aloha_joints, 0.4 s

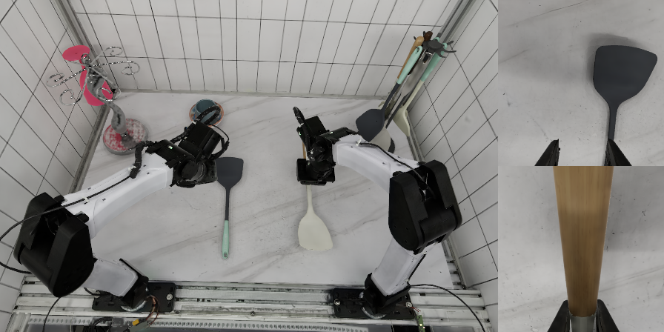R joints 25 103 72 -50 2 24, 328 -156 64, 15 4 -99, 1 -100 -3, 17. L joints -33 83 61 -44 -12 -41, 302 155 132, 45 -3 -89, 15 -98 11, 35. Camera -126 30 850, 54 -1 -84, 2 -100 2
[-0.581, 1.447, 1.068, -0.775, -0.218, -0.709, 0.38, 0.440, 1.805, 1.259, -0.867, 0.028, 0.421, 0.18]

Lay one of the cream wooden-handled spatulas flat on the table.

[-0.581, 1.447, 1.068, -0.775, -0.218, -0.709, 0.39, 0.472, 1.925, 1.304, -0.918, 0.006, 0.466, 0.00]
